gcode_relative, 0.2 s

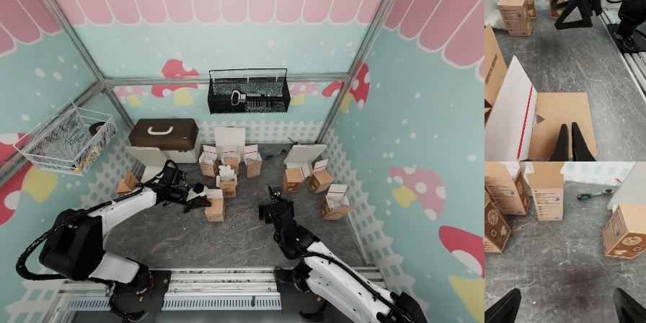R 267 -206 121, 85 7 -53, 11 -99 5, 92. L 259 69 126, -6 -87 -49, -100 4 6, 2. Camera -55 -76 795, 63 0 -77, 0 -100 0

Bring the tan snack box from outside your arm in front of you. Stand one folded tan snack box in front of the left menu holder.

T1 G91 G1 X1.2 Y-15.1 Z3.5 A0.1 B-0.6 C-7.8 S93.1
T2 G91 G1 X0.7 Y15.0 Z-6.6 A-2.8 B0.4 C0.4 S42.1
